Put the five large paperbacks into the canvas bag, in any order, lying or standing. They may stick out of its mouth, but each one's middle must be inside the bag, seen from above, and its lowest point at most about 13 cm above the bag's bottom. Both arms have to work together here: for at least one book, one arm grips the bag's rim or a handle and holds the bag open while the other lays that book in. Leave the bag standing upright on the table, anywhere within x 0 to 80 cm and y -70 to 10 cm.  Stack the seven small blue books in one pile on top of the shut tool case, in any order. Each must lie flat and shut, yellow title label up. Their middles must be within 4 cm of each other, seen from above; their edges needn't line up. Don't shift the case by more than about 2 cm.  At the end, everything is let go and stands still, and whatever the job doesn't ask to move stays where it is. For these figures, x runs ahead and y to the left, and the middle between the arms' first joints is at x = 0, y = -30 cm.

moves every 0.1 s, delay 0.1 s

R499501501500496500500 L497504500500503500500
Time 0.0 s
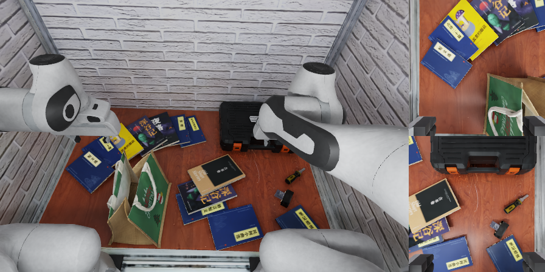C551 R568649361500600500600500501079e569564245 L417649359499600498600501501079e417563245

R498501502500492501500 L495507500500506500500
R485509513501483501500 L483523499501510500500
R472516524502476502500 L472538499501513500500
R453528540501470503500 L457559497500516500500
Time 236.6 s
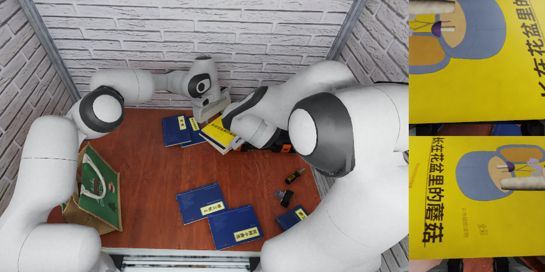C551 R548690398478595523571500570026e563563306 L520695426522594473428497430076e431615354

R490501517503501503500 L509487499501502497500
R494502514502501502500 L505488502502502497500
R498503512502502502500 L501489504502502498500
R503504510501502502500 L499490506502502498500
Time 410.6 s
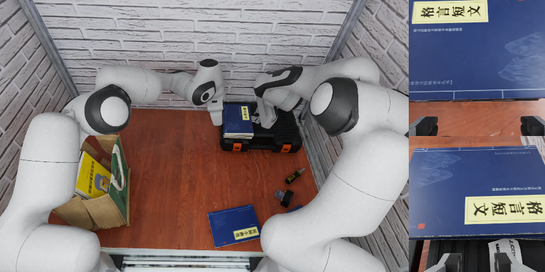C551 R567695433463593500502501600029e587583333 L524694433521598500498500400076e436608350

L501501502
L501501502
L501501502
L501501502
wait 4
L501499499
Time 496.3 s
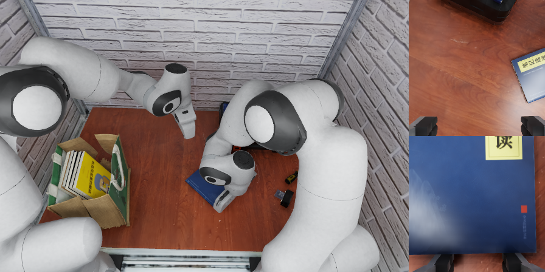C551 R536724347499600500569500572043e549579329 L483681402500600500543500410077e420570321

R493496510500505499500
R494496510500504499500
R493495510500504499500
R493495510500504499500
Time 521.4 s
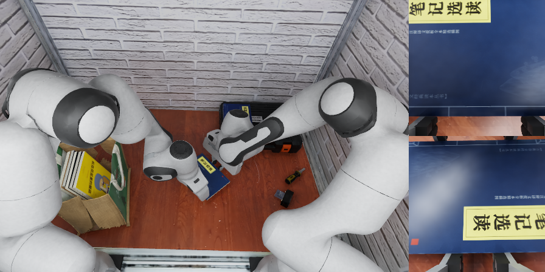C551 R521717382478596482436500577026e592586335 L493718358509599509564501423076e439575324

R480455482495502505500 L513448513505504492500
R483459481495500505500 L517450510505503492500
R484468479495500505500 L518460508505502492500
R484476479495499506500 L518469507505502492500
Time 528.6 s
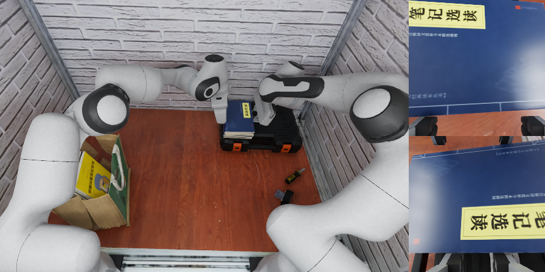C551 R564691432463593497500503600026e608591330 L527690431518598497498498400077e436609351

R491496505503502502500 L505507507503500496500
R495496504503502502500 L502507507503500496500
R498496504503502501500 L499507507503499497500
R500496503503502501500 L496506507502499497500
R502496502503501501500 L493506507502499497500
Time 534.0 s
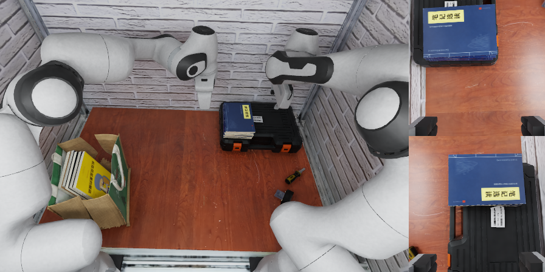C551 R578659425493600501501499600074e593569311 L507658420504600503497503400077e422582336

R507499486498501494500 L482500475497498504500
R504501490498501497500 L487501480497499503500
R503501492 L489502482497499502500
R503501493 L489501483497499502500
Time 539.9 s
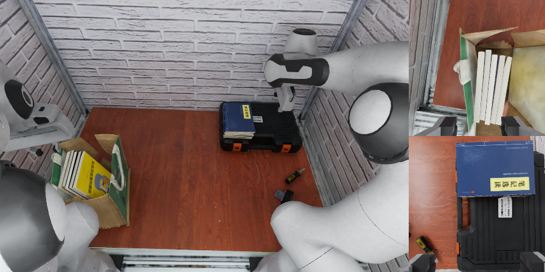C551 R580658420500600500502500600075e589566308 L386652348511598483597493524040e441562260

L494523488497495504500
L495517491497496503500
L495512492497497503500
L495510493497497503500
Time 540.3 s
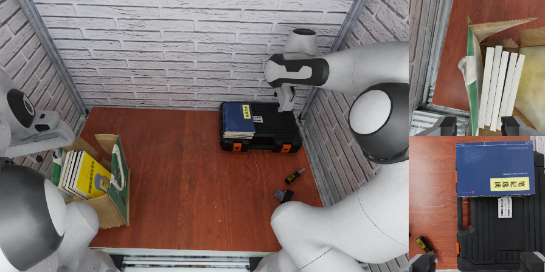C551 R580658420500600500502500600075e589566308 L385656346511598483596494527040e441562261

L495509492497497503500
L495509492497497503500
L496509493498497503500
L497507495
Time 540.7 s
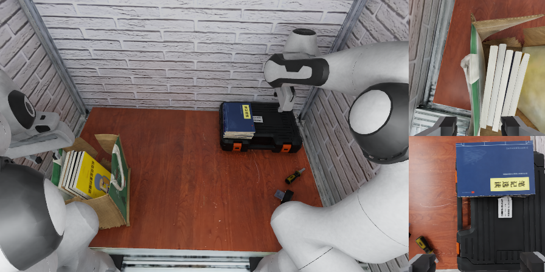C551 R580658420500600500502500600075e589566308 L384657345510598482596495528040e441562261

L498504497
hold
hold
hold
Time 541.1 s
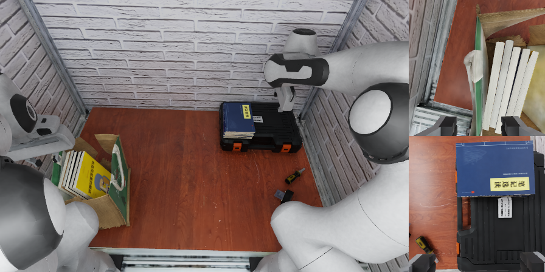C551 R580658420500600500502500600075e589566308 L384659344509598481595497530040e440562261

hold
hold
hold
hold
L501498501
L501498501
L500498501
L500498501
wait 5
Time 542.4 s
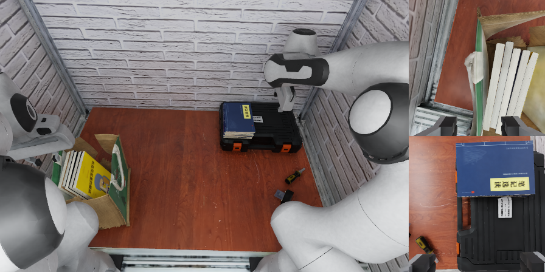C551 R580658420500600500502500600075e589566308 L384659344508598481596498530040e441562261

hold
L501506497500500499496
L502511496
L503519494500500499494
L504524493
L504526493
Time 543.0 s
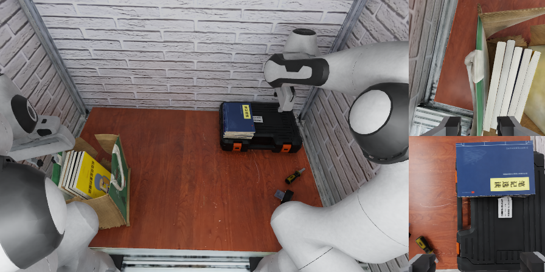C551 R580658420500600500502500600075e589566308 L384659344508598481595498530033e441562261

L504523495
L505520497
L505518499
L505518499
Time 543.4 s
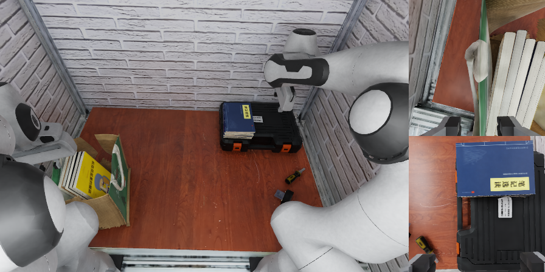C551 R580658420500600500502500600075e589566308 L384665342508598481595498530033e440561262

L505518499
L505518500
L505517501
L505514501500501499468
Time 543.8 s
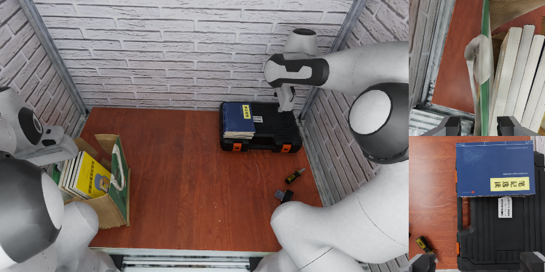C551 R580658420500600500502500600075e589566308 L384668341508598481595498530033e439561263

L505512502500501499468
L505510502500501499483
L505509501500501499495
L504508501500500499495
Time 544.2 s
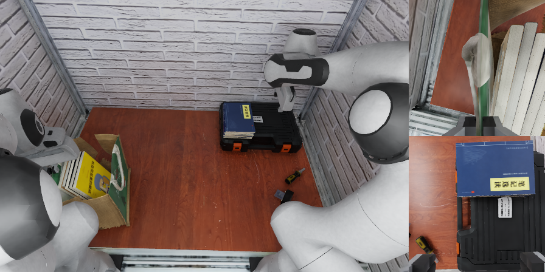C551 R580658420500600500502500600076e589566308 L384669341508598481596498529005e439561264

L504508501500500499495
L504508501
L504508501
L504508501
L504508501
L504508501
L504508501
L504508501
L504508501
L504505502
L504502502501500499495
L503498503
L503494504
L503492504502500500495
L502489505
L502490504
L502490504
L502490504
L502490504
L502490504
L502490504
L502491503
L501493501
L500495499
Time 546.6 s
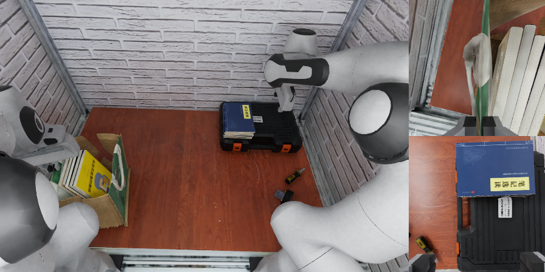C551 R580658420500600500502500600076e589566308 L384667343508598482596498529005e438561263

L499497498
L499498498
L499500498
L499501498
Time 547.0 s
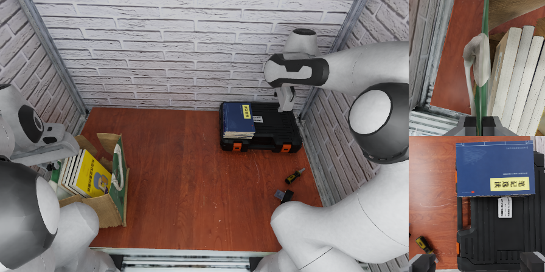C551 R580658420500600500502500600076e589566308 L385666343508598482596498529005e439561262

L499502498
L499502498
L499502498
L502502499500500499496
L505503500500500498496
L511503501501501496496
L516504502501501494496
L517504502501501493496
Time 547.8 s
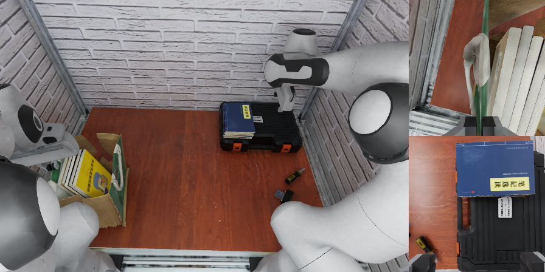C551 R580658420500600500502500600076e589566308 L385666343508598482595497530005e439561261

L519504503501501492496
L519504503502501492496
L520505503502501492496
L519505503502501493496
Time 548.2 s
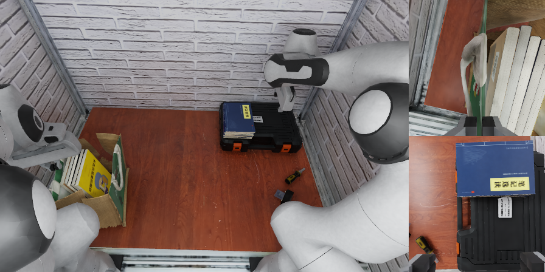C551 R580658420500600500502500600076e589566308 L388666343512598483595494530004e438561261

L519505503502501493497
L519505504502501493497
L516505503502501494497
L513504503502501495497
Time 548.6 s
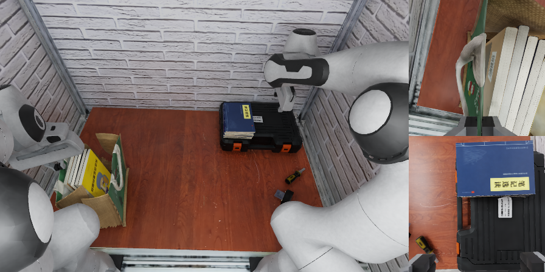C551 R580658420500600500502500600076e589566308 L390666343515597483595491530004e438561260

L511504502501501495497
L510504502501501496497
L510504502501501496497
L510504502501501496497
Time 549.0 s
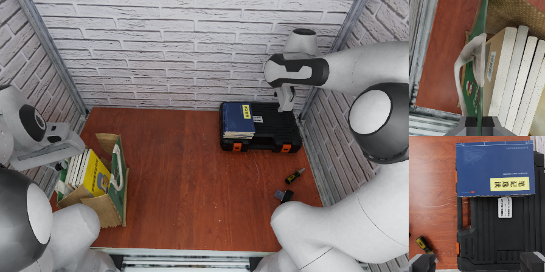C551 R580658420500600500502500600076e589566308 L391666344516597484595489530003e437561260

L509504502501501496497
L507504502501501497497
L507504501
L506504501
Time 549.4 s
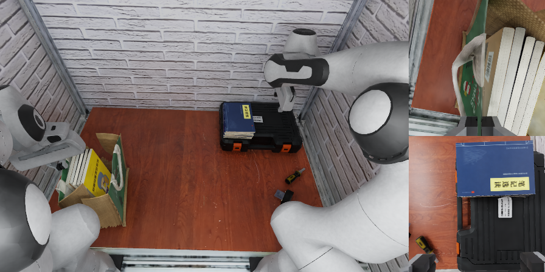C551 R580658420500600500502500600076e589566308 L392666344518597485595487530003e437561260

L506504501
L505505500
L505505500
L504505500
L504505500
R500494500 L504505500
R499487500 L504505500
R483479499501496500500 L504505500
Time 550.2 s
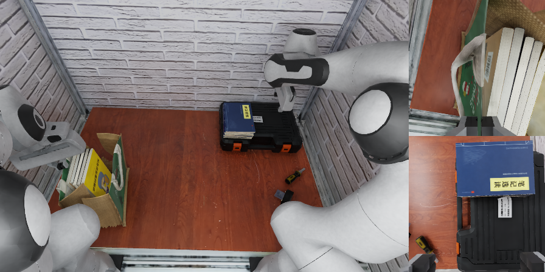C551 R580658420500600500502500600076e589566308 L392666344519597485595486529003e437561259

R467473498502492499500 L504505500
R440477494504486498496 L504505500
R423484490505481496500 L504505500
R411491488506478494495 L504505500
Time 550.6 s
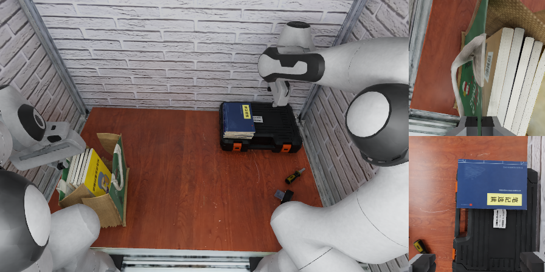C551 R570652422499600502493498600071e586565308 L392666344519597485595486529003e437561259

R408498486507477494500 L504505500
R410501487507477494500 L504505500
R414502489508476493500 L504505500
R416503489508476494495 L504505500
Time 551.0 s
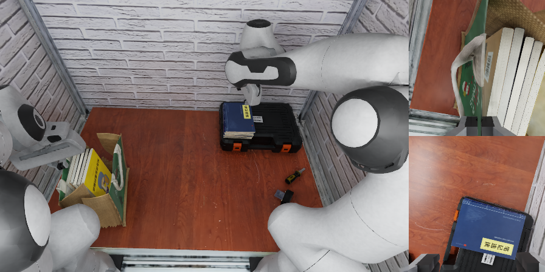C551 R540650419501600507469493595068e578564308 L392666344519597485595486529003e437561259

R414503488508477495495 L504505500
R413504483508477497494 L504505500
R412505480507476498500 L504505500
R413505474507475498500 L504505500
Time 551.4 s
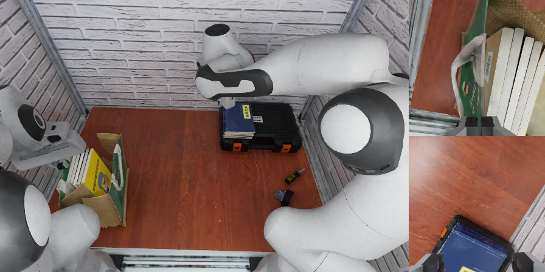C551 R513650414505599516445489583061e572564310 L392666344519597485595486529003e437561259

R415504468507475499500 L504505500
R418503460507475499495 L504505500
R422502454507475499495 L504505500
R428503445507474498494 L504505500
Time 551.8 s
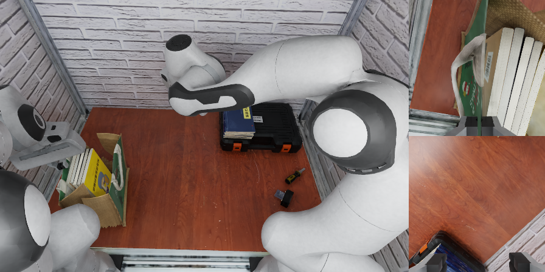C551 R490650405504597523427487567055e568565312 L392666344519597485595486529003e437561259

R432504439507474498500 L504505500
R439505432507474497495 L504505500
R445504429508474497500 L504505500
R451503426508474496500 L504505500
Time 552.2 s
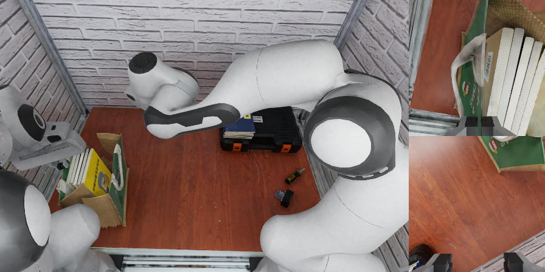C551 R464650384498596529411485542046e562565310 L392666344519597485595486529003e437561259

R455502425510475495500 L504505500
R457502425511475495495 L504505500
R457502424511475495495 L504505500
R460504430510477495494 L504505500
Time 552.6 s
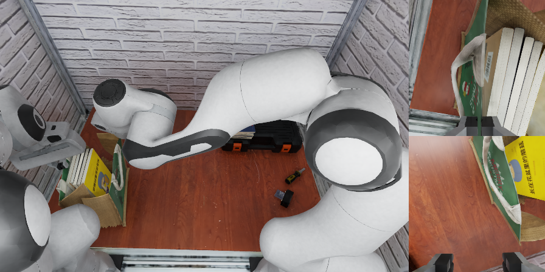C551 R449650364492594532403485521044e558564306 L392666344519597485595486529003e437561259

R463506436510478496500 L504505500
R474517454508484496500 L504505500
R484528470506489497500 L504505500
R493530486503495498500 L504505500
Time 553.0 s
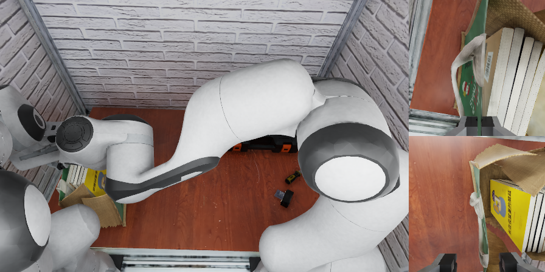C551 R436651341487591539401489495038e552563302 L392666344519597485595486529003e437561259

R498530494 L504505500
R500522498 L504505500
R500515499 L504505500
R500509498 L504505500
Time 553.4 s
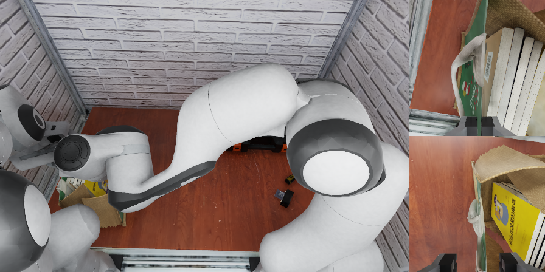C551 R435657339488590541401491491037e549565304 L392666344519597485595486529003e437561259

R499506498 L504505500
R499504497 L504505500
R499504497 L504505500
R499504497 L504505500
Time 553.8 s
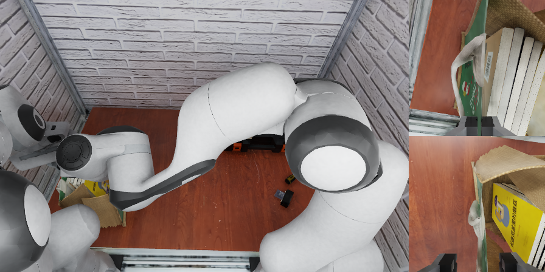C551 R435658339488591540401491491037e549565306 L392666344519597485595486529003e437561259

R500504498 L504505500
R500503499 L504505500
L504505500
L504505500
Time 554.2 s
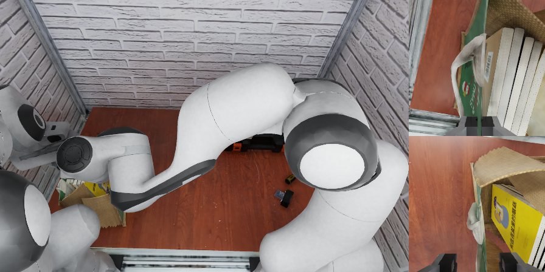C551 R434659338488591540401490492037e549566307 L392666344519597485595486529003e437561259

L504505500
L504505500
L504505500
R500504503 L504505500
R499509506 L504505500
R497516508 L504505500
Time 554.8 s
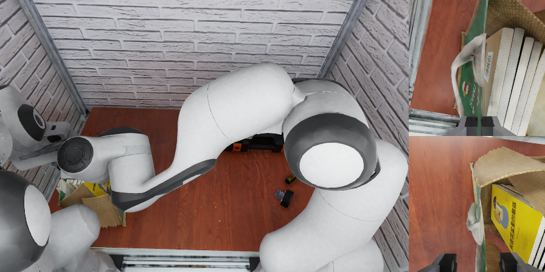C551 R434660339487591540401490491037e549566307 L392666344519597485595486529003e437561259

R494520508 L504505500
R492521506 L504505500
R491518505 L504505500
R490513505 L504505500
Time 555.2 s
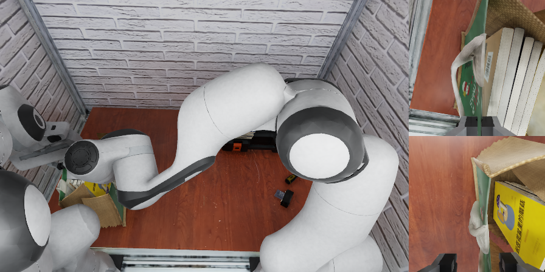C551 R435665341487590541401490491037e548568310 L392666344519597485595486529003e437561259

R491509505 L504505500
R491506505 L504505500
R492503504 L504505500
R492503504 L504505500
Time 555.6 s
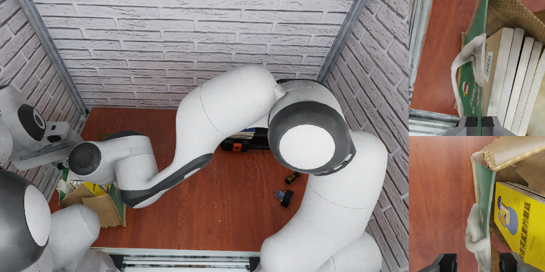C551 R434670342487591540401490491037e546571315 L392666344519597485595486529003e437561259

R493504505 L504505500
R493503505 L504505500
R493501504500500501463 L504505500
R493499503500500501463 L504505500
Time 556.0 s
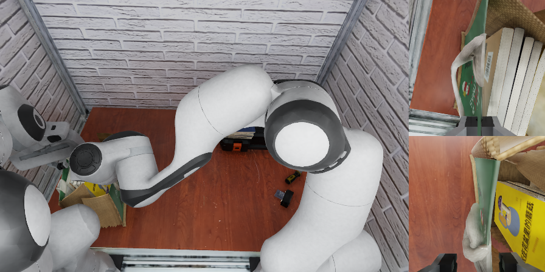C551 R434671343487591540401490491029e545572316 L392666344519597485595486529003e437561259

R494498502500500501480 L504505500
R499499502 L502505499
R499499503 L501505499
R499499503 L501505499
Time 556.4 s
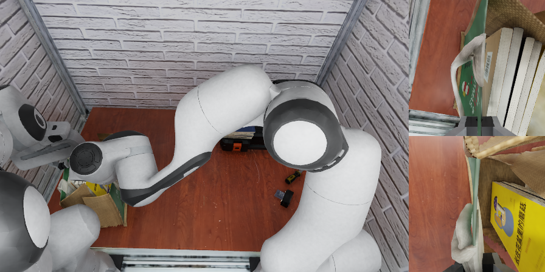C551 R432671343486591539401488490005e545572317 L393666344519597485595485529003e437561259

R499499503 L501505499
R500499503 L501505499
R500499503 L501505499
R501499503 L501505499
